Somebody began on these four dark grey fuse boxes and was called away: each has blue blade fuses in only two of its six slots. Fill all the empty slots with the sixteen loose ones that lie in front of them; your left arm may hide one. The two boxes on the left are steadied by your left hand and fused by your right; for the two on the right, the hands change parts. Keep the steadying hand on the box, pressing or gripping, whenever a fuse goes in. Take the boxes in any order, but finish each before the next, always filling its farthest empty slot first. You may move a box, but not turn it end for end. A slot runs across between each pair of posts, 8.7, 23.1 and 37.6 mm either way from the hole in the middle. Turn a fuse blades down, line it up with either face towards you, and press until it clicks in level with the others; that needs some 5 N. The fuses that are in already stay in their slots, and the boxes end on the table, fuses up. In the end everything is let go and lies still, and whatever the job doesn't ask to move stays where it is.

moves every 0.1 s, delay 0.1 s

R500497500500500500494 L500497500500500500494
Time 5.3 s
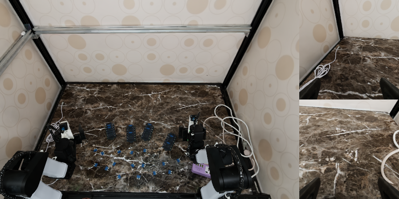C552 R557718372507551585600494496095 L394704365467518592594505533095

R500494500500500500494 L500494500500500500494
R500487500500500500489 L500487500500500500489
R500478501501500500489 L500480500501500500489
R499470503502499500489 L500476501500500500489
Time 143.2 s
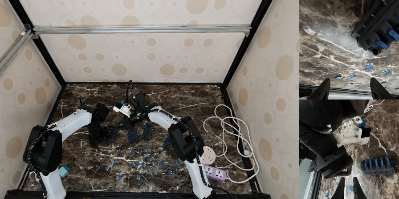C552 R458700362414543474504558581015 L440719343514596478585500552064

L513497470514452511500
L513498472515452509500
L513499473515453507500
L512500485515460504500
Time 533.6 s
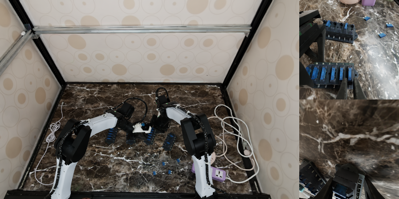C552 R504727373457590500586542472049 L491722359574565482478498402010

R502500500 L463472498504503495500
R502500500 L475475494503504494500
R502500500 L489476492502505494500
R502500500 L498477492502505493500
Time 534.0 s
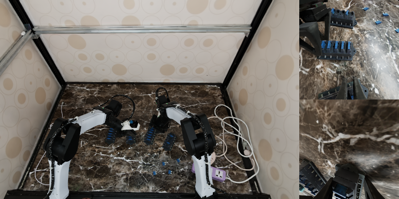C552 R504727373457590500586542472049 L478720361573567485480500402010

R502500500 L503476493502504493500
L504476495502503493500
L504476495502503493500
L504476495502503493500
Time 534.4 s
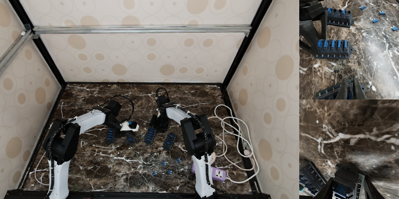C552 R504727373457590500586542472049 L477719360573567484478500402010

L504479496502502494500
L503485498501501496500
L501495498
hold
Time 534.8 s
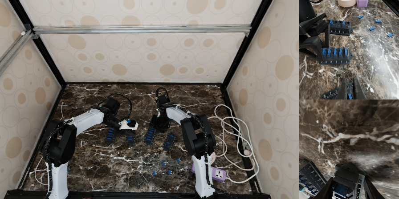C552 R504727373457590500587542472049 L478713359576563484476504403010

L499503500
L499503500
L499503500
L499503501
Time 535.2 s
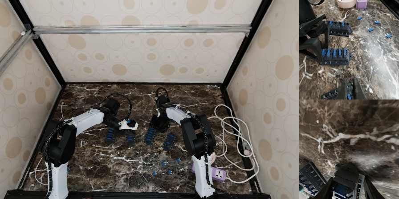C552 R504727373457590500587541472049 L479713359576562483476503403010

L499503501
L499503501
L499503501
L500503501
L500503501
R500500500499500500522 L499503501500500500506
R500500500499500500522 L500502501500500500506
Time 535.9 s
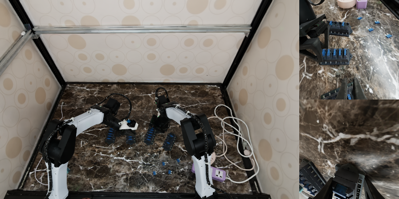C552 R505727373458591501587541473052 L479713359576562483476503403011

R499500499499500501515 L500502501
R499502498 L500503500
R499502498 L500502500
R500502498 L500502500
R500498498 L500502500
R501495498 L500502500
R503486499 L500502501
R505477499
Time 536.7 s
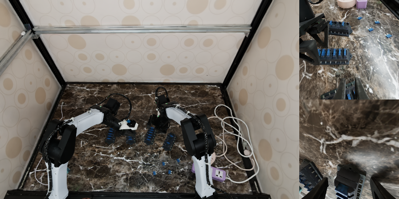C552 R505726373459591502588540474070 L478713359576562483476503403015

R506466502
R503455506501500503500
R501448508503499504500
R501445507504499505500
